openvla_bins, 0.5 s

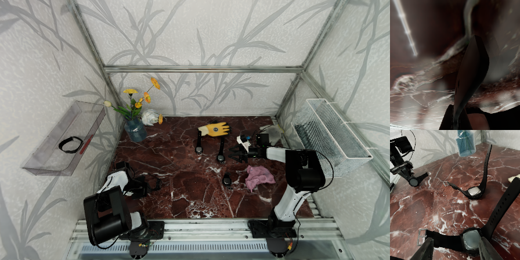R 204 129 902, -95 5 30, 23 -55 81, 49. L -242 322 847, 42 48 77, -11 -81 57, 3. Camera 880, 0 -64 -77

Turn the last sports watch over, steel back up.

128 127 127 129 127 129 137 129 119 116 127 129 128 0
